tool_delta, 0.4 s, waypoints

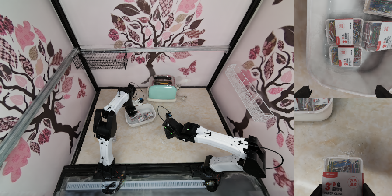R 141 746 351, -15 84 53, 95 -2 30, 49. L -141 773 517, -2 100 9, 52 8 -85, 85. Camera 886, -1 76 65, 100 1 0

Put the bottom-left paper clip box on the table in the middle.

R410551493502498501488 L505502497499501502501
